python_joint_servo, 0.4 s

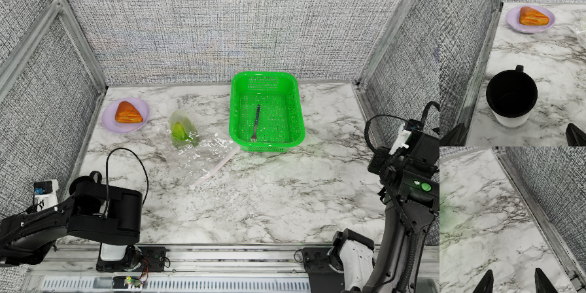R joints -28 41 50 -48 -3 -3, 214 -412 235, 70 -32 -64, -42 -91 0, 36. L joints 96 66 40 -67 59 94, 127 470 149, 86 6 -50, 7 -100 0, 91. Camera -174 17 863, 56 3 -83, 1 -100 -3
right.servo_j([-0.494, 0.722, 0.870, -0.842, -0.053, -0.047])
right.gripper.move(0.036)
left.servo_j([1.682, 1.145, 0.691, -1.172, 1.028, 1.632])
left.gripper.move(0.091)

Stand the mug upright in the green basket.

left.servo_j([1.453, 1.118, 0.510, -0.655, 0.998, 1.207])
